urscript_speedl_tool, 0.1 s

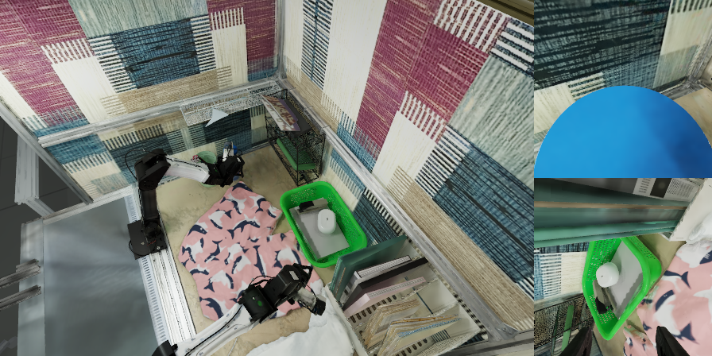R 124 919 296, 63 59 51, -35 80 -50, 53. L -168 1001 879, 1 33 94, 100 2 -2, 61. Camera 1152, 0 80 60, 100 0 0

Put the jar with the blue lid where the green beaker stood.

speedl(in_tool([0.000, 0.000, 0.000, 0.00, 0.00, 0.00]), a=5) # right
rq_move(111) # right
speedl(in_tool([-0.002, -0.002, -0.004, 0.00, 0.00, 0.00]), a=5) # left
rq_move(132) # left
